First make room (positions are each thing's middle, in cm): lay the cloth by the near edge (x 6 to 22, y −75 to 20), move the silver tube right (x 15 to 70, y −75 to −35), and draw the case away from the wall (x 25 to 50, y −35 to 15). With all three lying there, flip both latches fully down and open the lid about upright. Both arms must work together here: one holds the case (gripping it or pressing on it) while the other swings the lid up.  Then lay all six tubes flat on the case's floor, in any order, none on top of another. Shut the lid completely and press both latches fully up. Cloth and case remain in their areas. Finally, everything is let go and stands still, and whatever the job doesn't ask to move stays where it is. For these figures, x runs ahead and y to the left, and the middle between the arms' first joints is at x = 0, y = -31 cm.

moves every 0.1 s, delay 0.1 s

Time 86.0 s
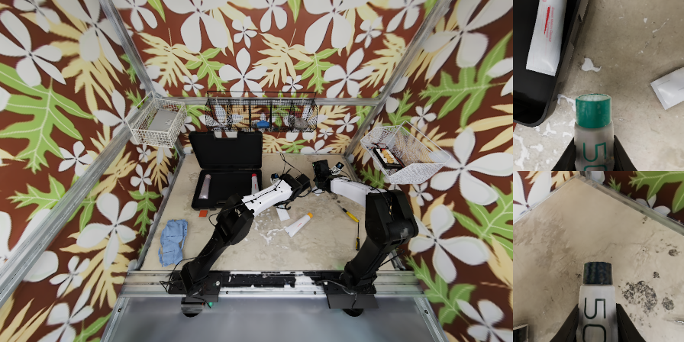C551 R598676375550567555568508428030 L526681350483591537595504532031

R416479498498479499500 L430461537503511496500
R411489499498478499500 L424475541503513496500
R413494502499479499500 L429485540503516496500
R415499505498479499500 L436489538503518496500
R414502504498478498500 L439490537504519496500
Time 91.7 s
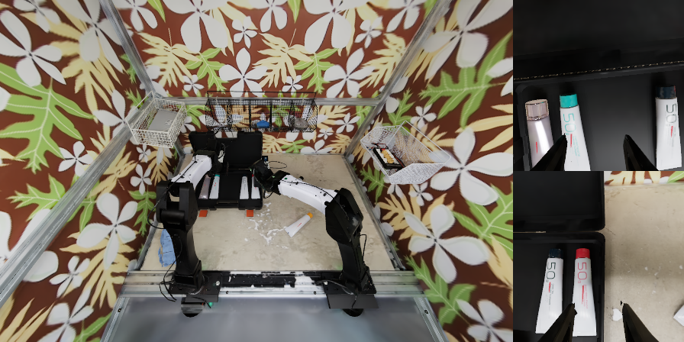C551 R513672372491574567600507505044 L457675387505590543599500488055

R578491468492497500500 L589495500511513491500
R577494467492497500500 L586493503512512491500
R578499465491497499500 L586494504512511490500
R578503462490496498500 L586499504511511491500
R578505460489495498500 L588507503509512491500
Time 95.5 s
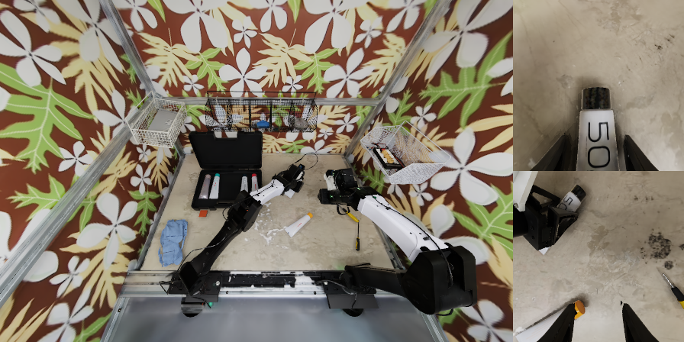C551 R582670344494587549600505503044 L563699386552570549574492433055

L503500503
L502500502
L502499502
L501499502
L501499502
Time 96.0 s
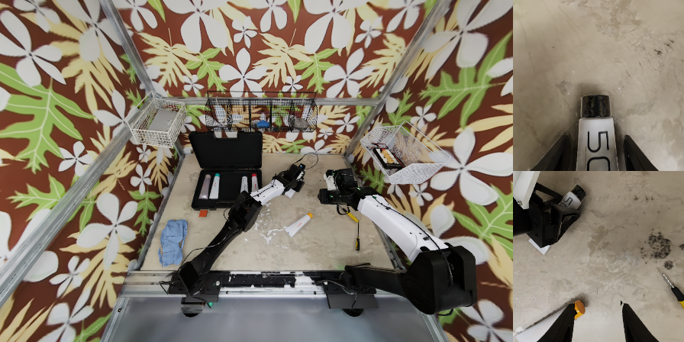C551 R582670344494587549600505503044 L564699387553569550574492433055

hold
hold
L500499501500500499468
L500499501500500499468
L500499501500500500483
L500499500500500500495
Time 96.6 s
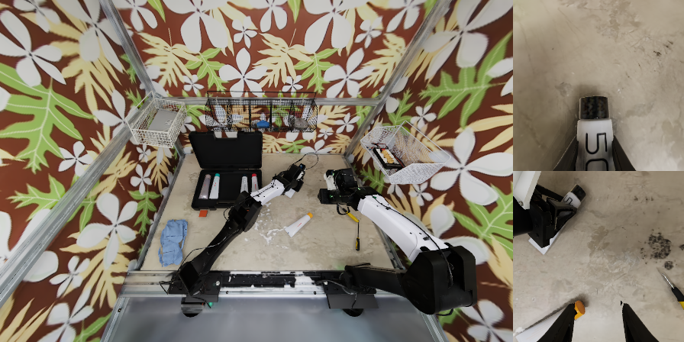C551 R582670345494587549600505503044 L565699387553568550574492433029

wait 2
L499499500500500500506
L500499499
L497488497
L494479494
L488458488499500501500
L483437483
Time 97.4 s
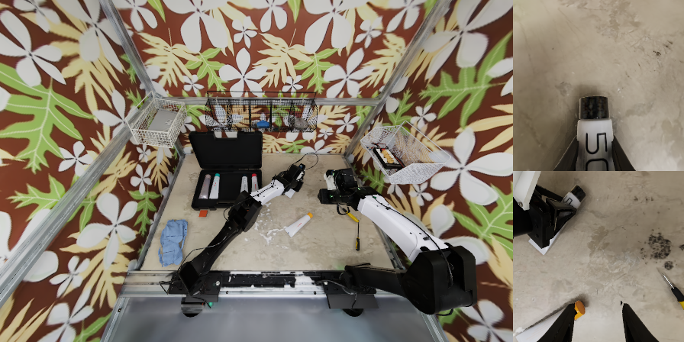C551 R582670345494587549600505503044 L564699387553569550574492433029

L478414486501498499500
L476395491505497495500
L456404499507491493500
L433427506507486494500
L411458511504480496500
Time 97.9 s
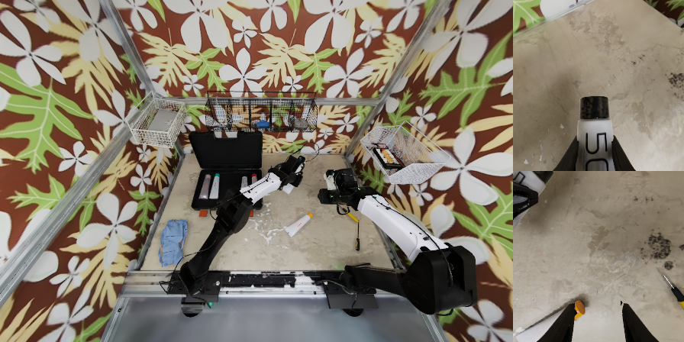C551 R582670345494587549600505503044 L555676380552569550575491434029

L403475518503477497500
L403481517504476497500
L408479514505477497500
L411474511506478496500
L412471512507479495500
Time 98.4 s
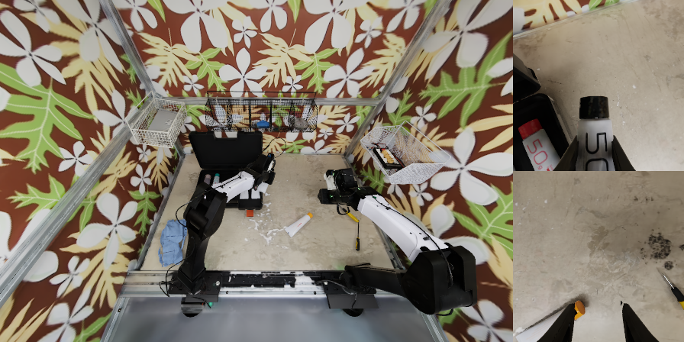C551 R582670345494587549600505503044 L516676384535572560590493456029

L410474512507478496500
L409479511507478497500
L413483509506479497500
L417485507506481497500
L428488508507484497500
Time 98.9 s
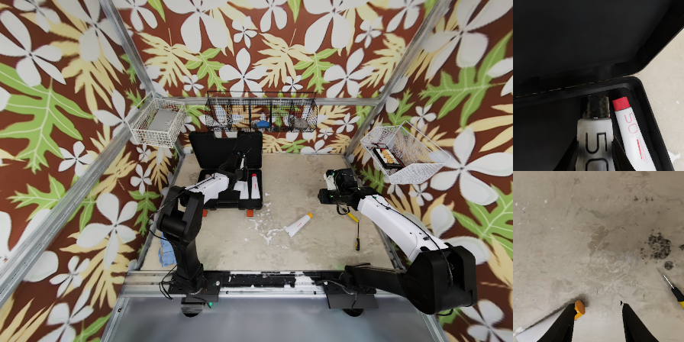C551 R582670345494587549600505503044 L479675387518571568598493482029

L439491507508487498500
L458501506508493498500
L472510504508497498500
L484516503507500499500
L490523503505501499500
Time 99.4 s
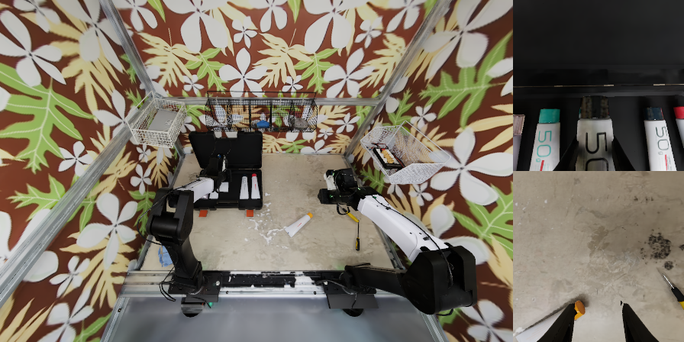C551 R582670345494587549600505503044 L457680389507568573600492497029

L496527502503501499500
L498527501
L499523501
L499521501503500499500
L498516500
